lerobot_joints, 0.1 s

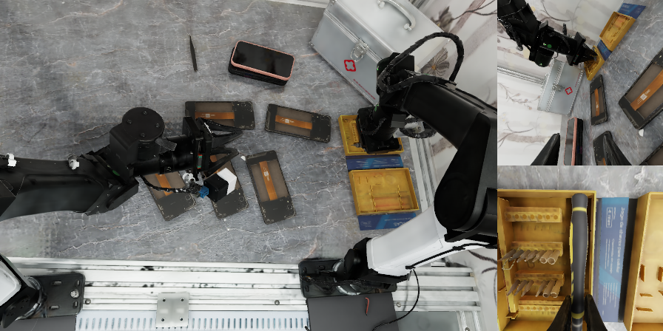R joints -12 99 58 -46 12 76, 289 -395 34, 1 -22 -98, -100 -4 0, 12. L joints -46 99 34 52 27 71, 246 -66 135, 26 -94 -21, -46 7 -88, 43. Camera -8 10 707, 34 -17 -93, -6 -99 15
{"right_j1.pos": -11.5, "right_j2.pos": 98.6, "right_j3.pos": 58.5, "right_j4.pos": -45.9, "right_j5.pos": 11.8, "right_j6.pos": 76.0, "right_grip.pos": 13, "left_j1.pos": -45.9, "left_j2.pos": 98.9, "left_j3.pos": 34.3, "left_j4.pos": 51.7, "left_j5.pos": 26.5, "left_j6.pos": 70.8, "left_grip.pos": 45}

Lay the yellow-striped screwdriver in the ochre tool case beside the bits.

{"right_j1.pos": -12.0, "right_j2.pos": 96.2, "right_j3.pos": 55.7, "right_j4.pos": -45.3, "right_j5.pos": 11.8, "right_j6.pos": 75.1, "right_grip.pos": 0, "left_j1.pos": -45.9, "left_j2.pos": 98.9, "left_j3.pos": 34.3, "left_j4.pos": 51.7, "left_j5.pos": 26.5, "left_j6.pos": 70.8, "left_grip.pos": 45}
